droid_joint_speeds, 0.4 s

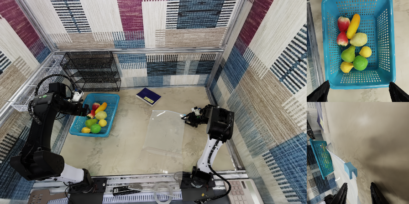R joints -21 119 67 -34 -57 6, 385 -304 25, 33 77 -54, -25 -48 -84, 36. L joints 10 87 95 -73 9 18, 343 339 251, 40 -7 -91, -18 -98 0, 92. Camera -110 -75 883, 62 -1 -79, -4 -100 -2

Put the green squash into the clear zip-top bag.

[-0.06, 0.02, 0.06, -0.17, -0.01, -0.14, 0.61, 0.00, 0.00, 0.00, 0.00, 0.00, 0.00, 0.00]
